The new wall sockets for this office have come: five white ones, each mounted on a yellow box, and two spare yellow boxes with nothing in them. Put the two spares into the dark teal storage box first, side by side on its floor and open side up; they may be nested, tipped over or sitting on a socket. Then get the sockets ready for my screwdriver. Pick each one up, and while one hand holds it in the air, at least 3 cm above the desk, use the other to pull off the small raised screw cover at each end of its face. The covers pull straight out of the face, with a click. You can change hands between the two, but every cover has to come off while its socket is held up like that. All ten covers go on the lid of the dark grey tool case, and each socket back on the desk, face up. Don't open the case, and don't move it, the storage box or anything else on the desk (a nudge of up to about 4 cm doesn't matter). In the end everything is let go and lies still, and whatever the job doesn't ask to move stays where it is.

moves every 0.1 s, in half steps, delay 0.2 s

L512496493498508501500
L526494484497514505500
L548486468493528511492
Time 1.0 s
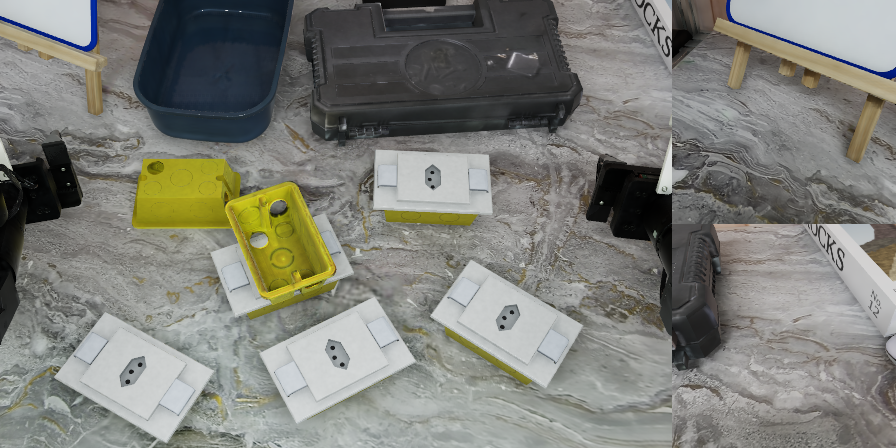C557 R580667381506540591600505491090 L413662382481532593598498521090

L570482455492540515492
L583482450487548516490
L587492446484550518494
L589502442478552521492
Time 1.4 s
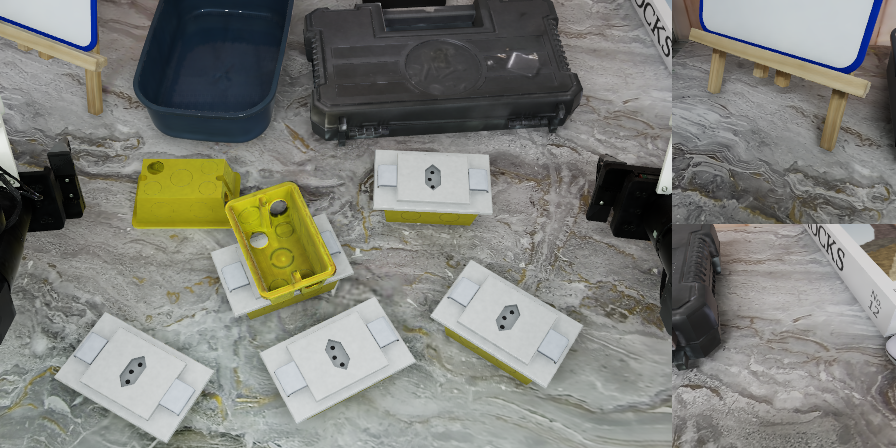C557 R580667381506540591600505491090 L421657377493531595600503507080

L590512439477552522494
L587516436474552522492
L585514437474552522494
L584506438477552522492
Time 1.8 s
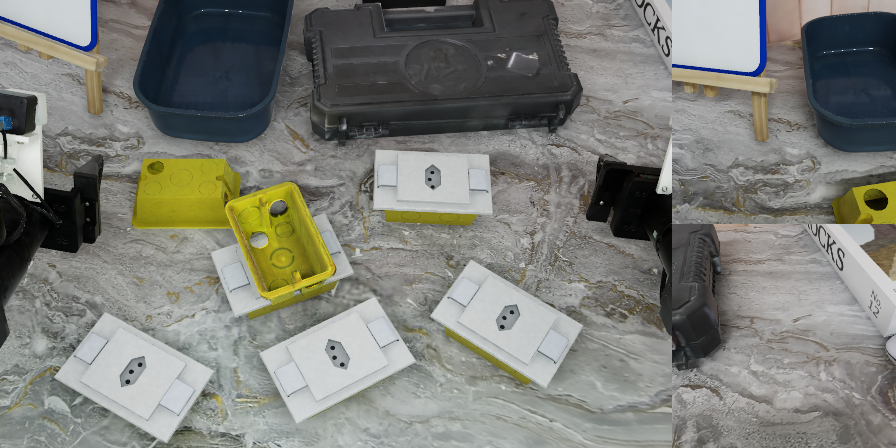C557 R580667381506540591600505491090 L434653369513536593598512482069

L585494443481552521494
L585488443483552520491
L584488441483552520494
L581488441483552520492
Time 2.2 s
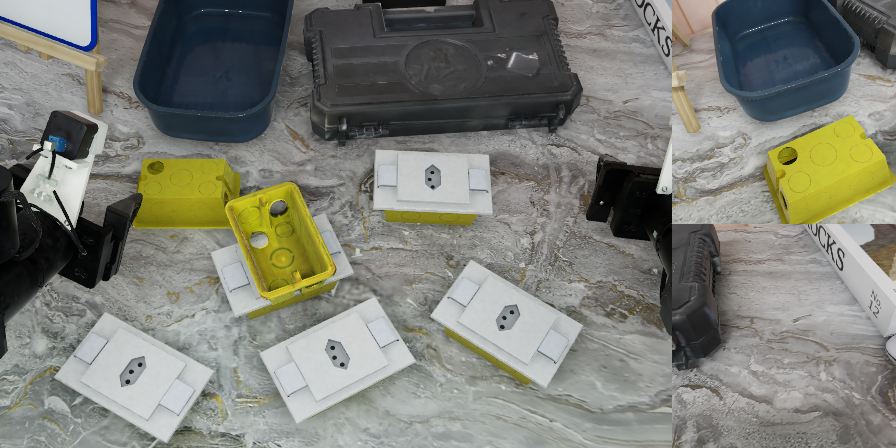C557 R580667381506540591600505491090 L447652361531546583588519457059

L580486439484552521495
L580484436485550520492
L577482436485550520494
L551488452489536515500
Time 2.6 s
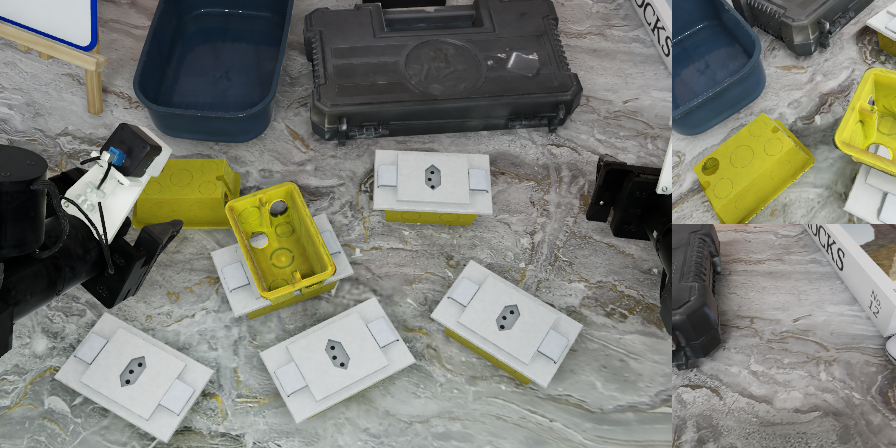C557 R580667381506540591600505491090 L460650353546555570572523435049

L542492460487532513494
L539496462489528512494
L546492462489530512500
L538488468494526508500
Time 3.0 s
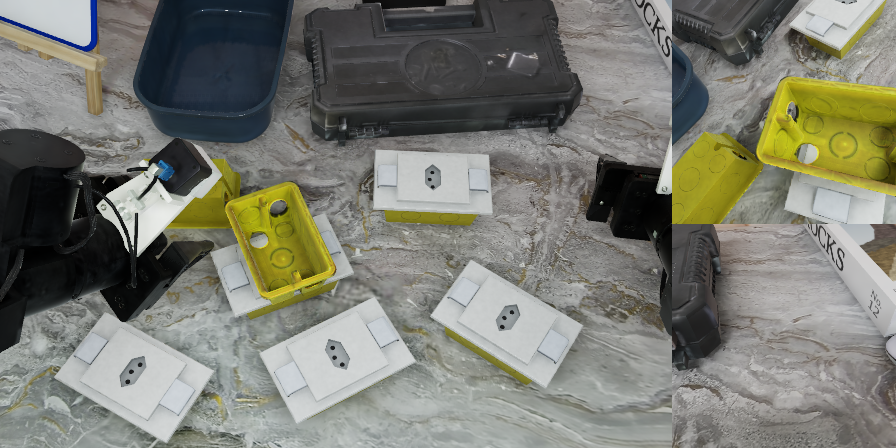C557 R580667381506540591600505491090 L468648347553562558558524422041

L531488474494522505495
L525490477494518505495
L526488478495518504500
L525486480495516504500
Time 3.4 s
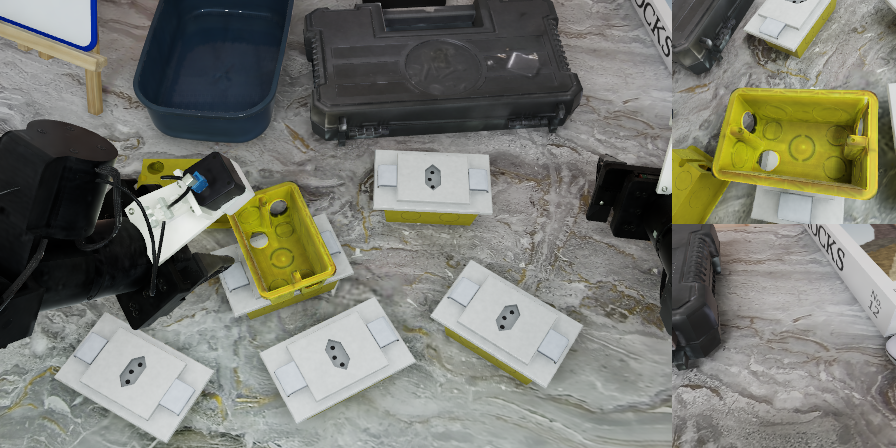C557 R580667381506540591600505491090 L473648343556566550549523416036

L522486482497514503500
L522486482497514503500
L522486482497514503500
L518488485496512501500
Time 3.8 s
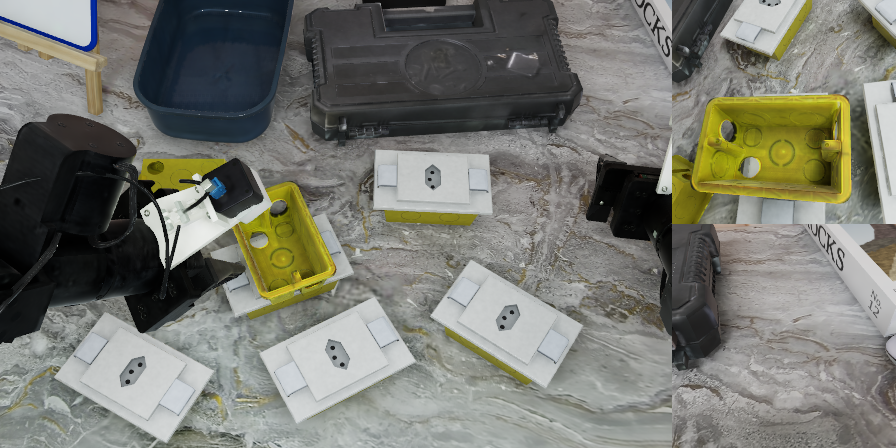C557 R580667381506540591600505491090 L476647341557568546543523413036

L514488489497510500500
L509490492497506500500
L508490494499506498500
L508488494
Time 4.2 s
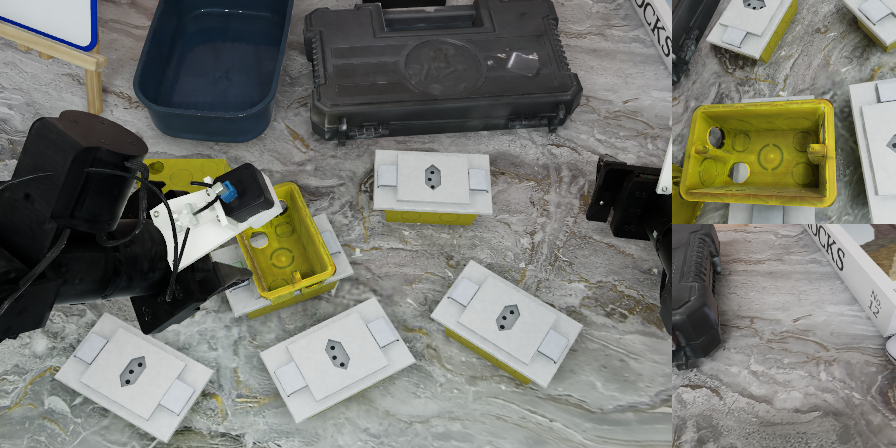C557 R580667381506540591600505491090 L477647340558569544540523411036

L508488494
L506490495
L505492496
L503498497
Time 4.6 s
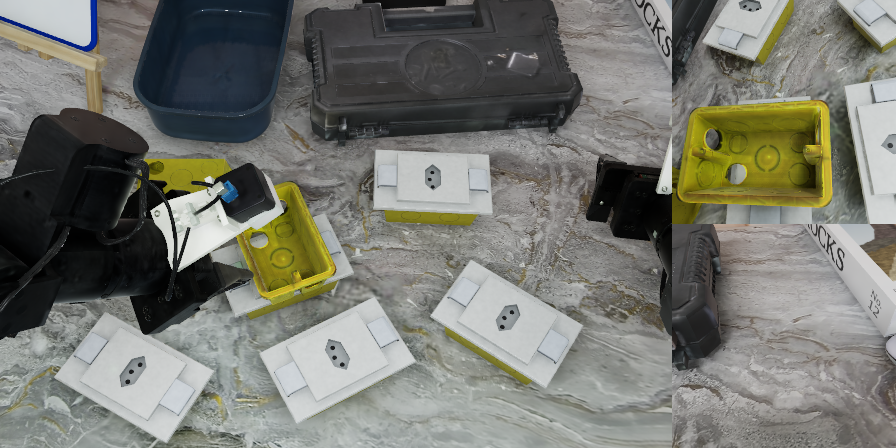C557 R580667381506540591600505491090 L478646339559569543539522411036

hold
hold
hold
hold
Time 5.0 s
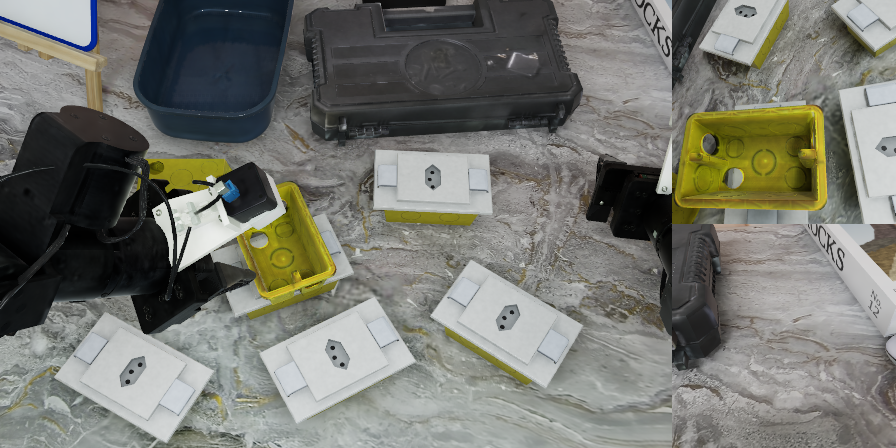C557 R580667381506540591600505491090 L478645339559569542538522410036

L517510502
L534520503
L556534508500500500500
L564540517
L559536521504494499500
L543536527507492496500
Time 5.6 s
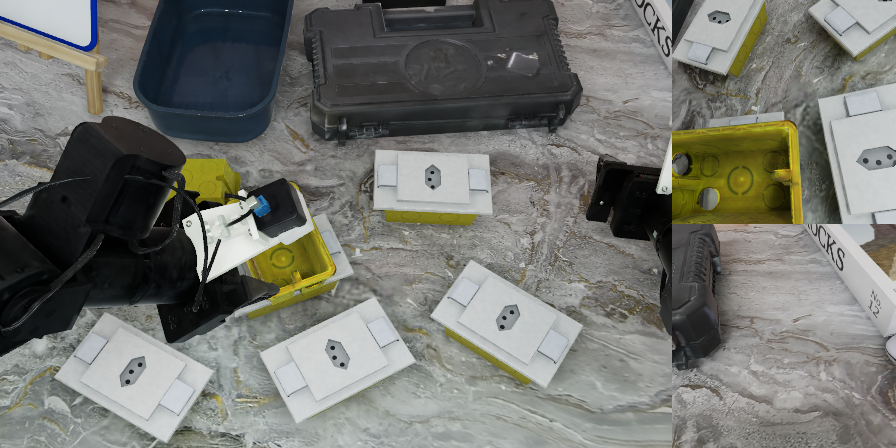C557 R580667381506540591600505491090 L486650337560571537533520408036

L527534530506490495500
L516534528506488495500
L509534521505490496500
L503532516503492497500
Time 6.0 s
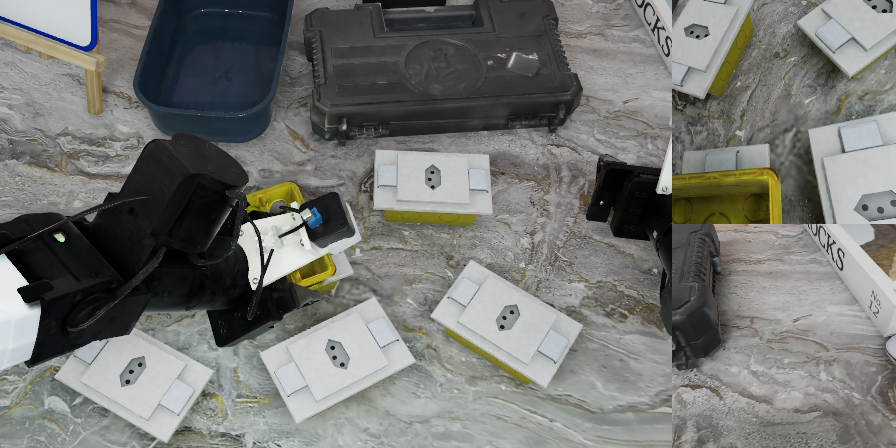C557 R580667381506540591600505491090 L493655340561570538533521408036

L500528516504492499500
L497530515503492500500
L496532514501492502500
L493532511500494500500
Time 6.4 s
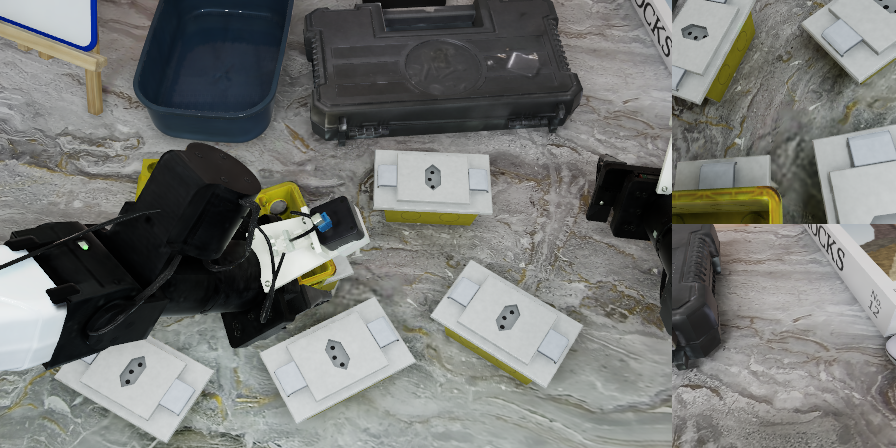C557 R580667381506540591600505491090 L495658341561569539534522408036

L492532512500494500500
L490530510500494500500
L492524506
L491518505
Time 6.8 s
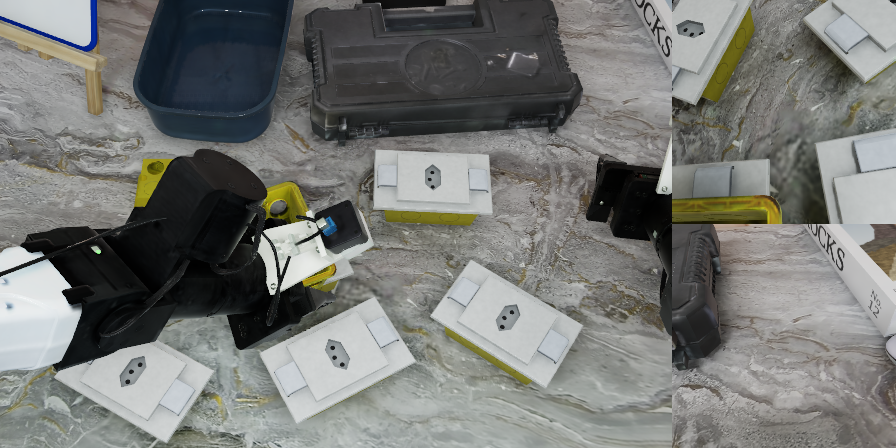C557 R580667381506540591600505491090 L495661342561569539534522408036

L491516505
L490516503
L490518503500494503500
L490516503500494503500
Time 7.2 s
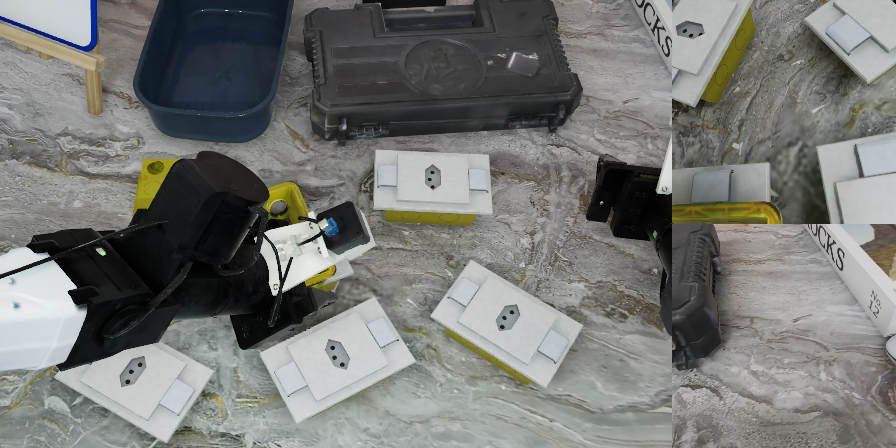C557 R580667381506540591600505491090 L496661342562568539534522409036

L491510505
L494502505
L497500505
L498498504
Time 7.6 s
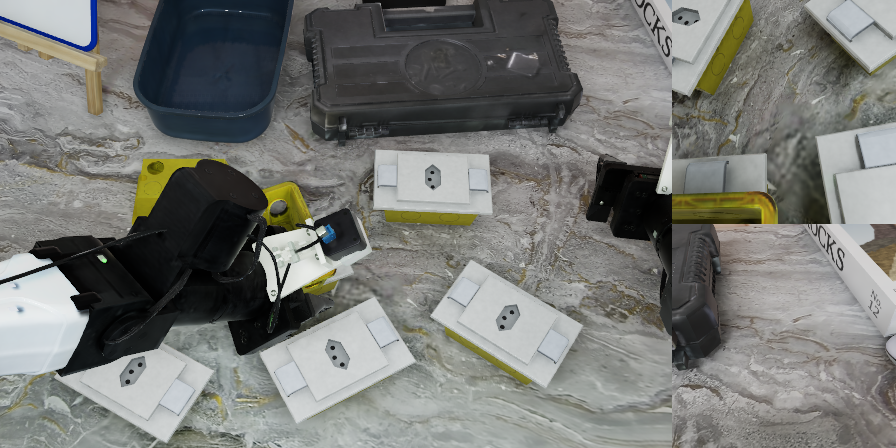C557 R580667381506540591600505491090 L495664342560569540535522409036

hold
hold
hold
hold
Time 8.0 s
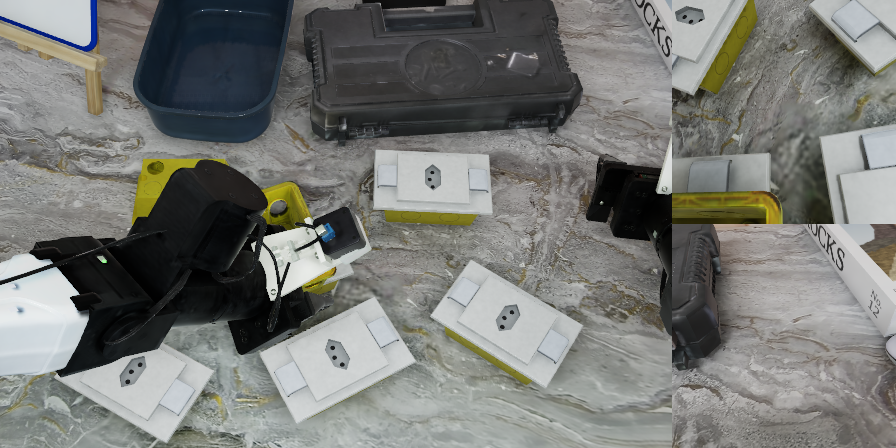C557 R580667381506540591600505491090 L494663342560569541536522409036

L500500500500500500464
L500500500500500500464
L500500500500500500485
L500500500500500500494
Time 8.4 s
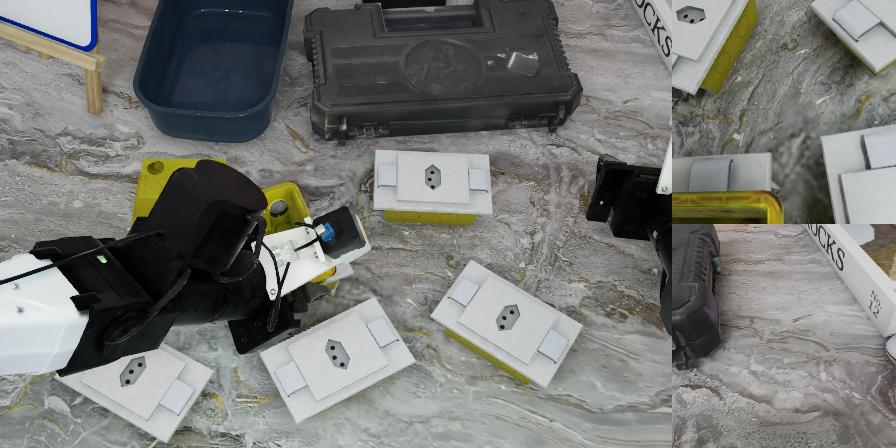C557 R580667381506540591600505491090 L494663342560569541536523409006

L499500498499500498494
L499500498500500500495
L500478500
L500456500
L496428517500496500494
L494402534500492497495
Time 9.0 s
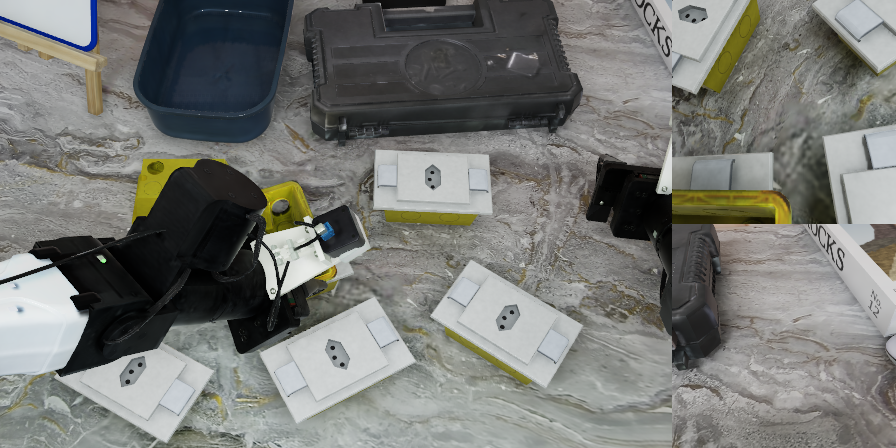C557 R580667381506540591600505491090 L494663342559570540536522409006

L489414561501482494495
L483446574499474496495
L481478568496474498495
L482498572493472501495
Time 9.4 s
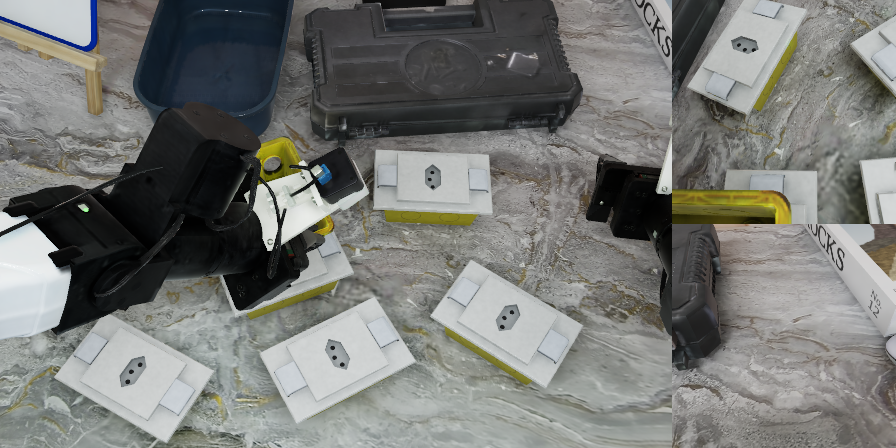C557 R580667381506540591600505491090 L493650351558567547544522413006

L483498579494470499495
L483488589499468496494
L484484594501468494494
L487482597501468494494
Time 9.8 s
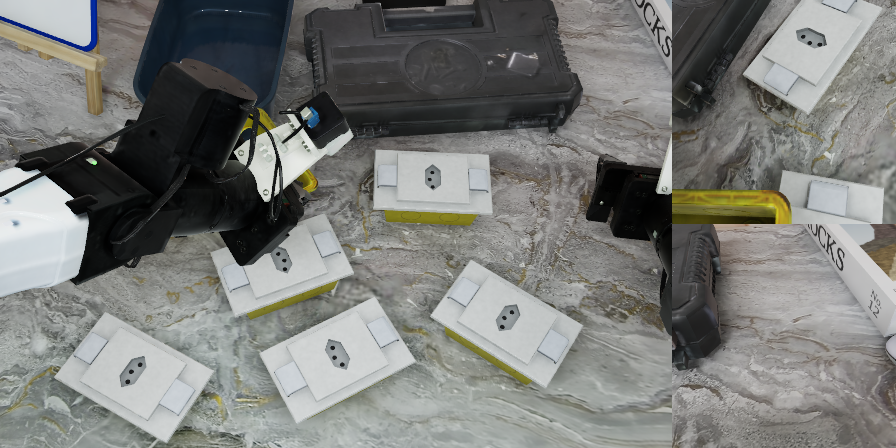C557 R580667381506540591600505491090 L489653363549570552557519420006

L489480600503466495494
L488480601503466495494
L485482598503466495494
L482484598503466495494
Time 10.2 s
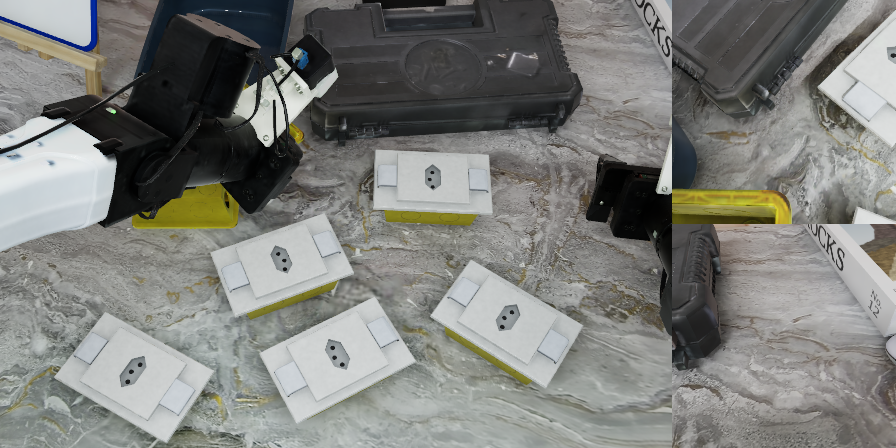C557 R580667381506540591600505491090 L486653378541570558570517431006

L481484596502466496494
L481488596501464494494
L480490595499464496494
L478492593497464497494
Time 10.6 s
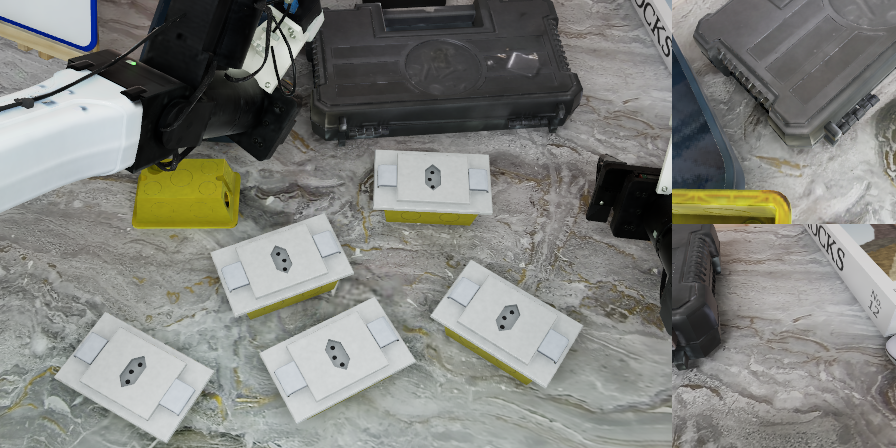C557 R580667381506540591600505491090 L484652393532569565581515444006

L474496591497464497494
L473496590497464500494
L473500587497464500494
L474502584496464501494
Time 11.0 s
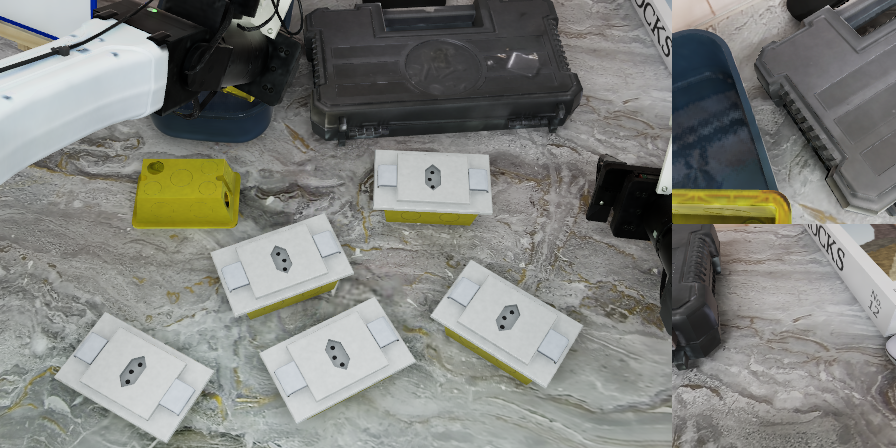C557 R580667381506540591600505491090 L481652409522568570590513459006

L476504574494468499494
L476504556494474499494
L478506542494478502494
L481506534494480502494
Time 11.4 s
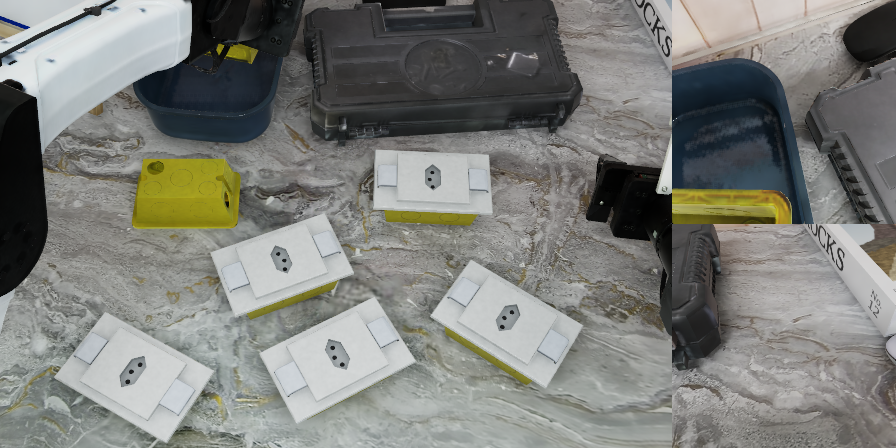C557 R580667381506540591600505491090 L478651422512568572596511473006

L486504533497482503494
L486506527497484503494
L487508521495486504494
L487506519495488504494
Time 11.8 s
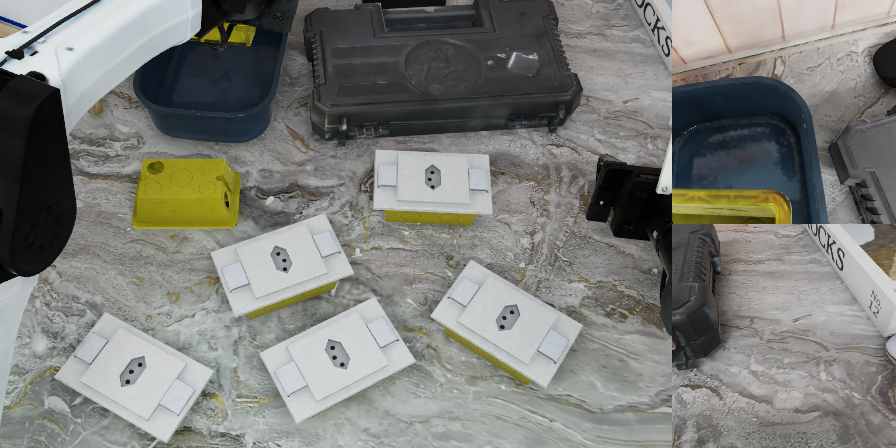C557 R580667381506540591600505491090 L477652428507569572598510481006

L488506517497490503494
L487506516497490503494
L488506517497490503494
L490506513498492504494
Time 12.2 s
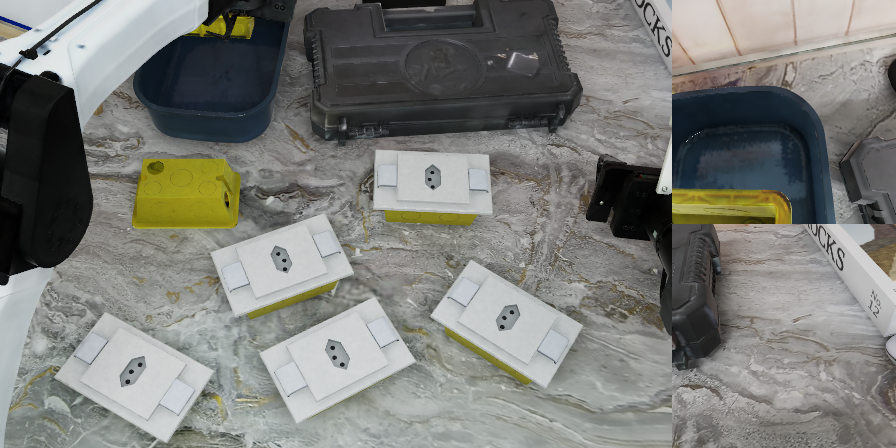C557 R580667381506540591600505491090 L476652431504570572598509485006

L491506508498494504494
L493506501497496505494
L494504502
L495502504
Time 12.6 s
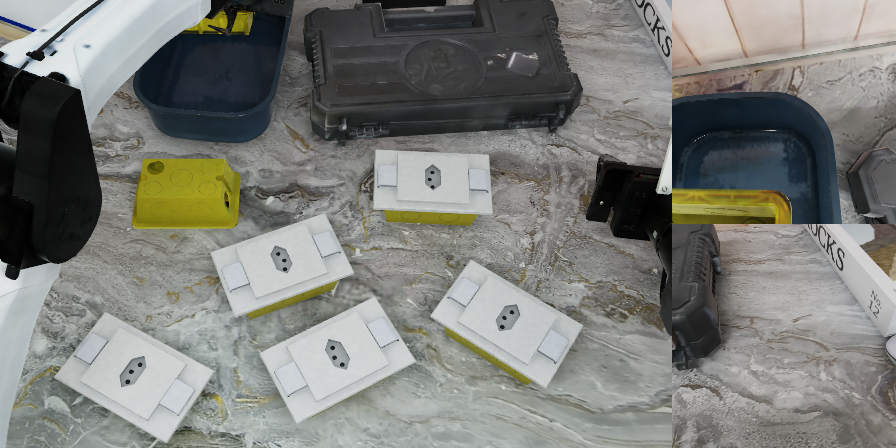C557 R580667381506540591600505491090 L475652432503570571599509487006

L496504501
L496504501
L497504500
hold
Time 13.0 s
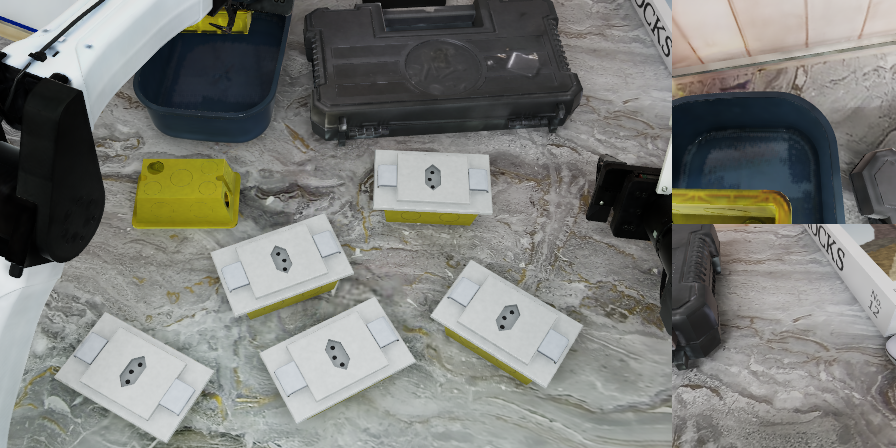C557 R580667381506540591600505491090 L475652433501570571599510488006

hold
hold
hold
hold
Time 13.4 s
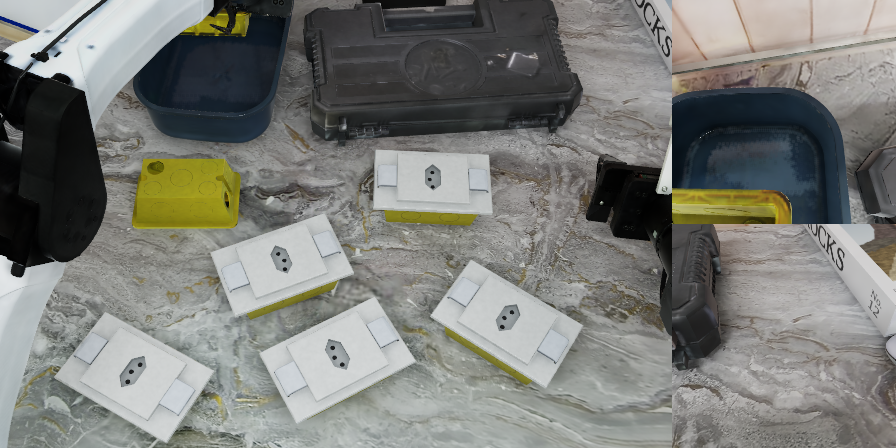C557 R580667381506540591600505491090 L474653433500571571599511489006

hold
L503516513
L503534526
L502558540
L500576547
L497566544
L500552534
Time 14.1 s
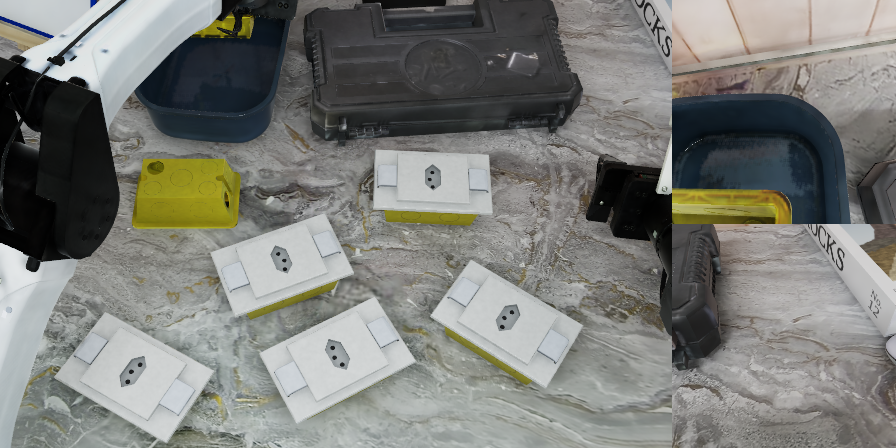C557 R580667381506540591600505491090 L475660437499571570599511489006

L505538525505504496494
L509524521506506495494
L512522518506506495494
L509526514503506497494
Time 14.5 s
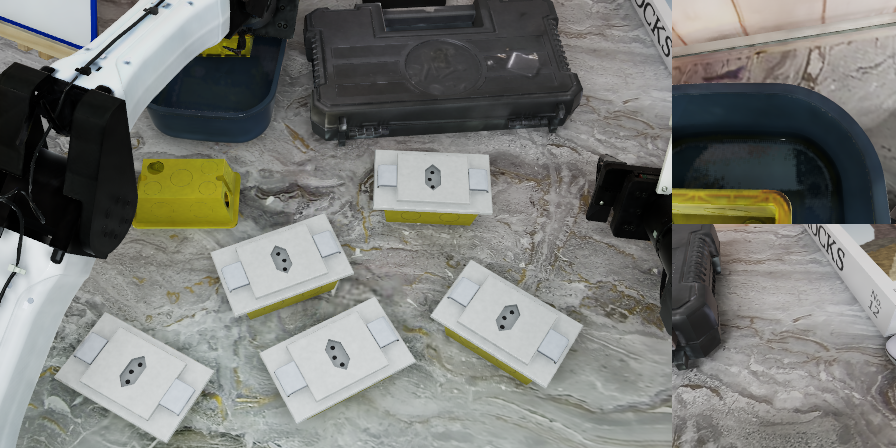C557 R580667381506540591600505491090 L474669441498571570599512491006

L506528508
L504522505
L505512503
L504510502
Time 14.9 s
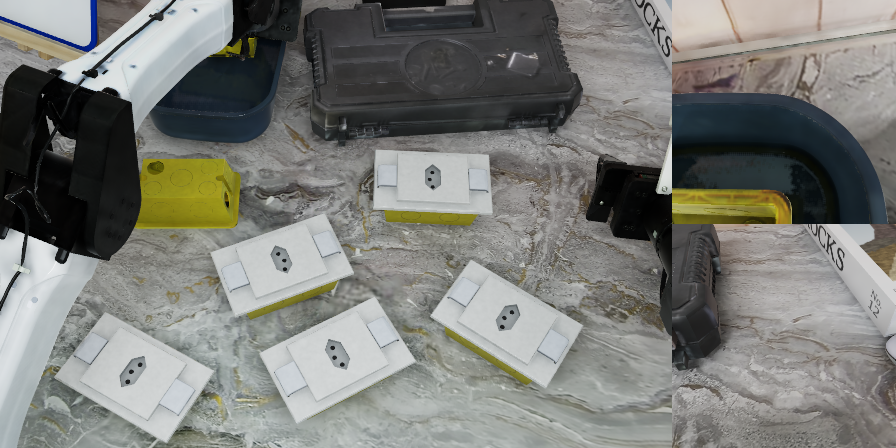C557 R580667381506540591600505491090 L475671442499571571599511490006

L504512502
L503512500499506498514
L503512500499504498511
L502512499497502500508
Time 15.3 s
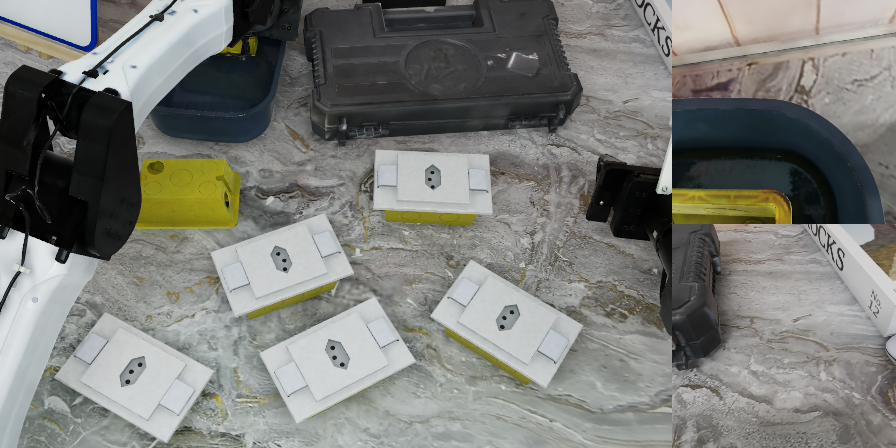C557 R580667381506540591600505491090 L475671443500570572599511490007

L502506499
L502502499
hold
R483500501499492498500 L502478493
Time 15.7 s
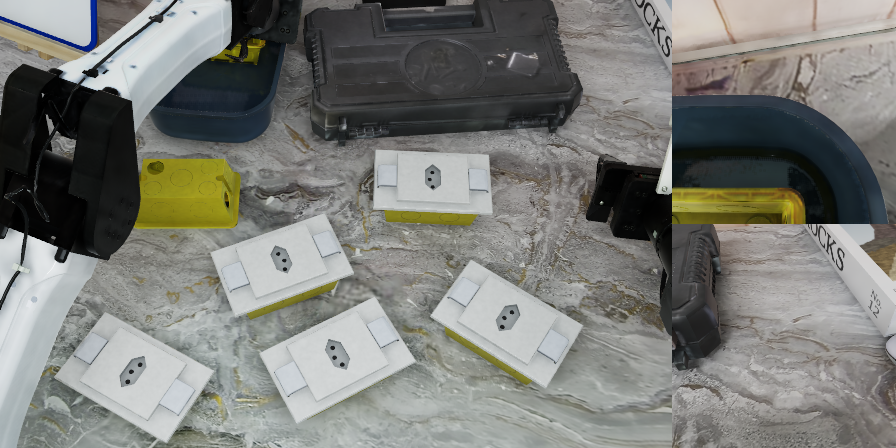C557 R580667381506540591600505491090 L475672443501570571599511489016

R464500501499484498500 L500454487
R446498501497476497500 L500434466
R428498500496468495500 L501412448
R422496500498464494500 L501392432
R443490503499472496500 L502394452507500496500
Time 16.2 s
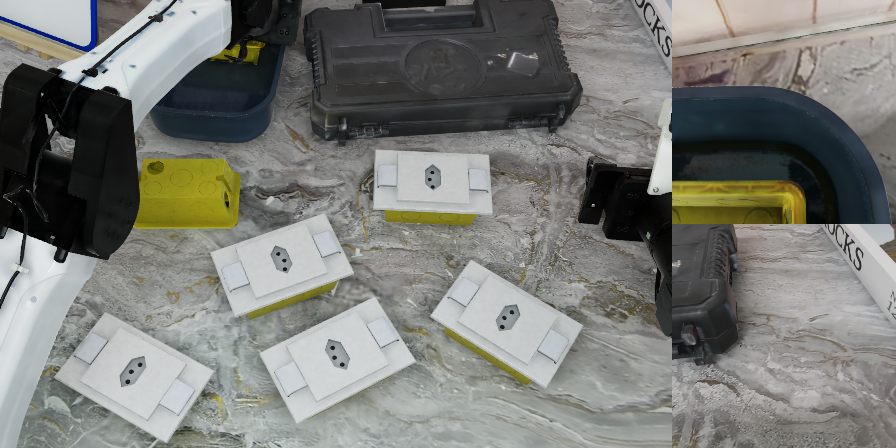C557 R574668380499541591600504499090 L474673440500573568599512488016

R445486506502472496500 L512392449513500494500
R440482509502472496500 L515406436512498493500
R425480507502466496500 L516414419511498494500
R440482506502472496500 L518414443514496491500
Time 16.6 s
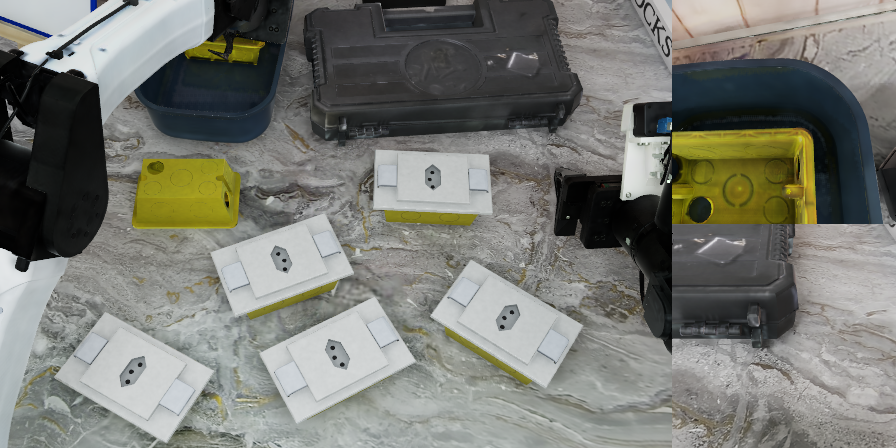C557 R566669380488543589599503513090 L473664431500574568598511487016

R443486506502472496500 L519408445521494485500
R439486504501470494500 L517414439526492481500
R426486504501466494500 L515424420525490480500
R440488503499472496500 L518422443523492481500
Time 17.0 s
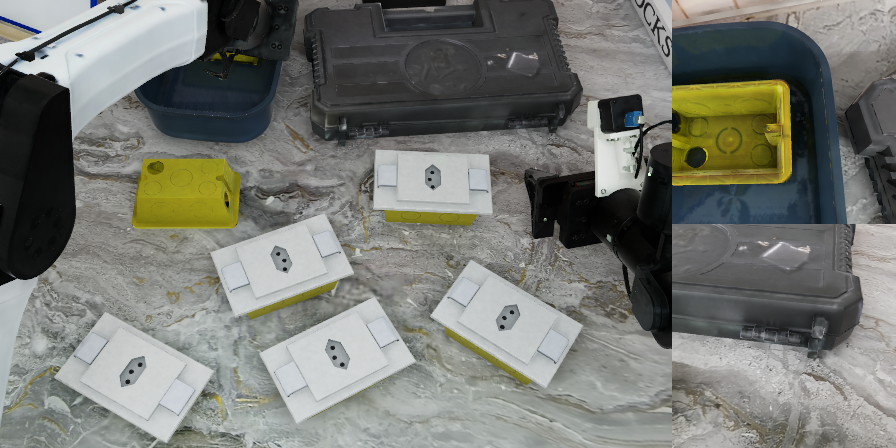C557 R558668380476544587597501526090 L474660419503573569599508487016

R442494502497472497500 L523414450528490477505
R439498501496470495500 L519416445529490476505
R428498500496466495500 L516426422526488475500
R440502500496472495500 L517428442525490480500
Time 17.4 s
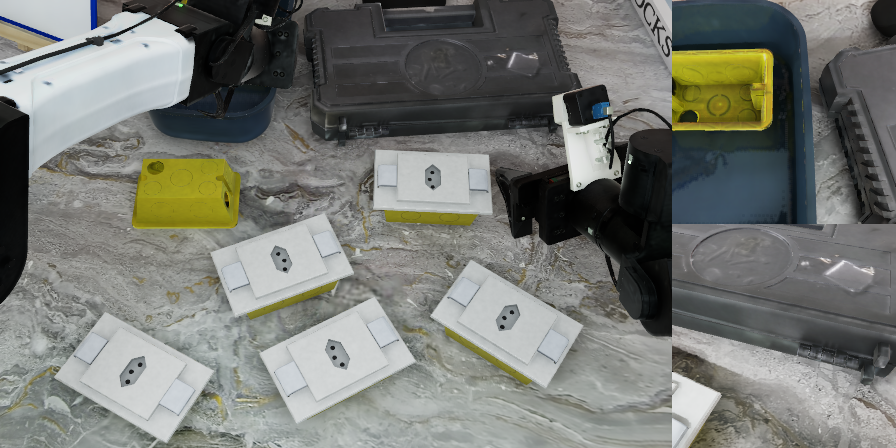C557 R549666381466544583592500538090 L477656408507568573599502488021

R441504497496472495500 L519422445525490477500
R438506497495470494500 L514424442526490475500
R426504499495464494500 L510432421524488475500
R440502500496470495500 L511434439522490479500
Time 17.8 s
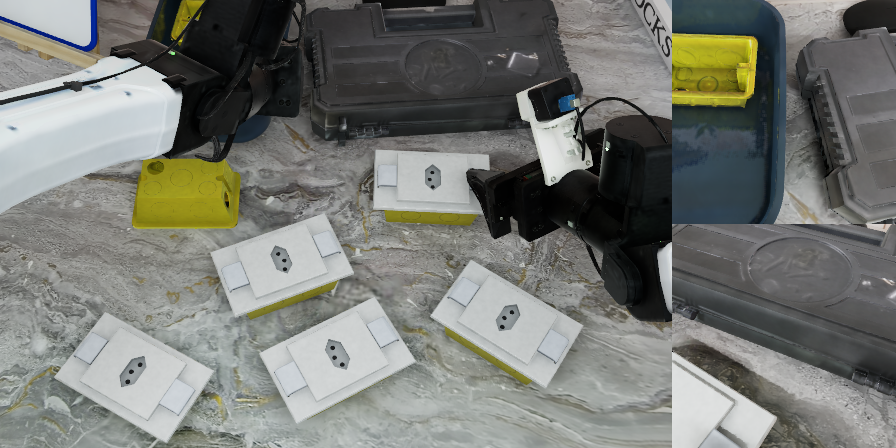C557 R541666381456545577587499550090 L480652398511563577599495490021

R441504497495470497495 L513430440525490477506
R437506493495470497495 L510434437524488475506
R427504493493466495500 L508442418522488474500
R440504493496470495500 L509440438521490478500
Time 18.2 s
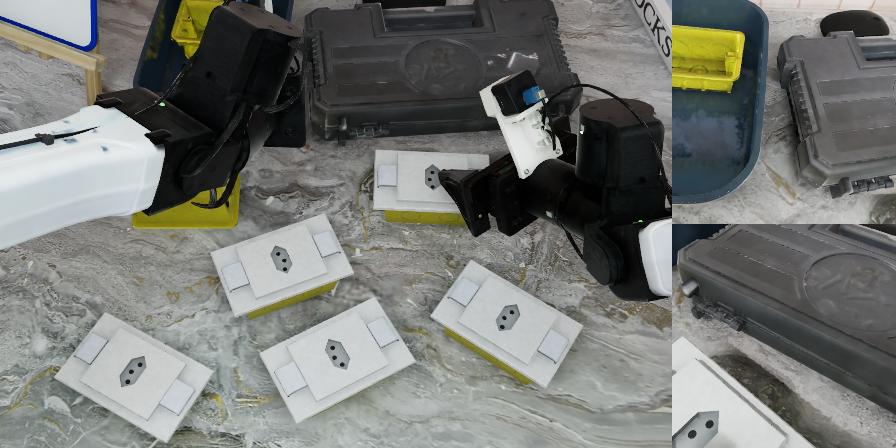C557 R532666382447547570579498561085 L482648386515557581599488490026

R441504494496470495500 L504438439522488476500
R438506491493468495500 L503440435521486475500
R427506493493464495500 L502446418521486475500
R441504492495470497500 L503448435518488478500
